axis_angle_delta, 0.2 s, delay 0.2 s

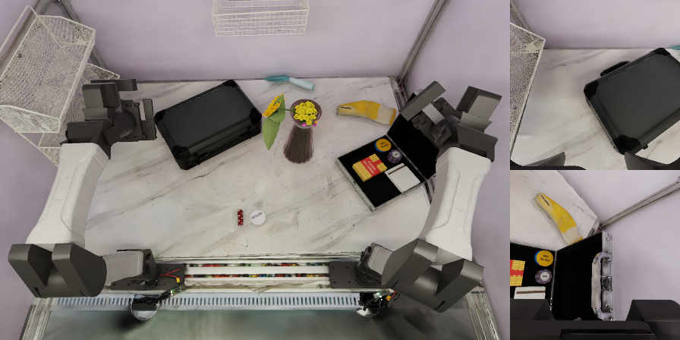R 299 -478 265, 75 -24 -62, 34 -67 66, 28. L 339 308 230, 74 2 -67, 2 -100 -1, 74. Camera -144 -16 887, 48 2 -88, -1 -100 -2

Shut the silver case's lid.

right position: 1.3 -0.7 -0.9; rotation: 0.94 -0.26 0.24 0.4; gripper: 2.8
left position: 0.0 0.0 0.0; rotation: 0.20 0.67 0.71 0.1
